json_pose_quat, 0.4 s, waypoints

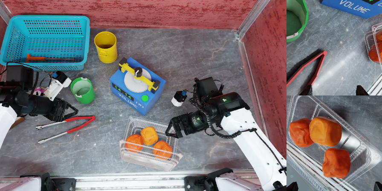R 186 -162 138, -10 49 -87, 32 -81 -49, 80. L 255 211 162, 18 -58 -80, -48 -76 44, 47. Camera 13 2 851, 39 -6 -92, -2 -100 6
{"right": {"position": [0.186, -0.162, 0.138], "rotation": [0.256, -0.951, -0.172, 0.006], "gripper": 0.080}, "left": {"position": [0.255, 0.211, 0.162], "rotation": [0.275, 0.924, -0.214, 0.159], "gripper": 0.047}}

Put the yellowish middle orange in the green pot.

{"right": {"position": [0.200, -0.127, 0.137], "rotation": [0.106, -0.991, 0.078, 0.007], "gripper": 0.082}, "left": {"position": [0.290, 0.273, 0.141], "rotation": [0.184, 0.978, 0.040, 0.086], "gripper": 0.048}}
